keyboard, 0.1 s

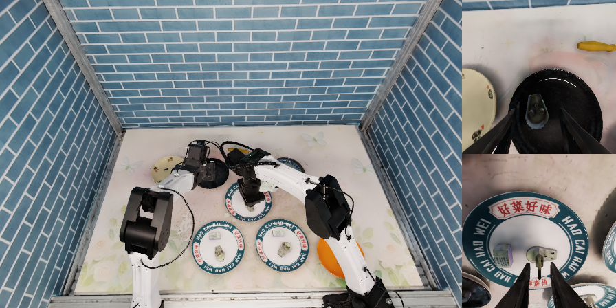R 57 857 447, 0 100 -2, 35 -1 -94, 28. L -124 854 588, 6 78 63, 100 -1 -8, 63. Camera 899, -1 79 62, 100 1 0

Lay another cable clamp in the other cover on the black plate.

R> d1 f2 s1 L> f3 s1
